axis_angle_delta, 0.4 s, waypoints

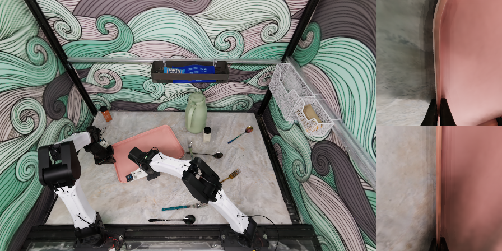R 300 128 14, 31 14 -94, 83 43 34, 5. L 356 343 15, 4 -29 -96, 44 -85 27, 6. Camera -116 -58 877, 65 -1 -76, -1 -100 1

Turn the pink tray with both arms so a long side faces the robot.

right position: -4.3 3.2 0.7; rotation: 0.33 0.32 -0.89 16.8; gripper: 0.0
left position: 2.8 -0.1 1.0; rotation: -0.08 0.07 -0.99 18.2; gripper: 0.0
